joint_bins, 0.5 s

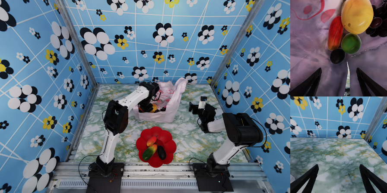R joints -1 98 25 59 0 -1, 423 -312 115, 97 -2 -24, -2 -100 2, 92. L joints -35 122 112 -78 -15 8, 365 101 128, 15 21 -97, -67 -70 -25, 81. Camera -136 78 842, 65 0 -76, 0 -100 0

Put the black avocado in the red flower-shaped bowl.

128 128 128 128 128 128 255 128 129 123 129 124 131 226
